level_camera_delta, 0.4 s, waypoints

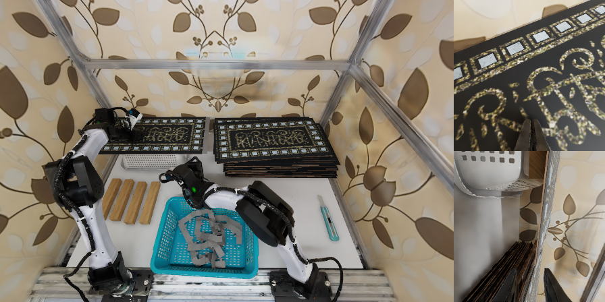R -139 653 478, -8 30 95, -5 -95 29, 28. L -412 643 638, 38 67 64, 87 -1 -50, 0. Camera 798, 0 77 64, 100 1 0

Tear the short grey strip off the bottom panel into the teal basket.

R504494507503502502501 L494511498497498501500
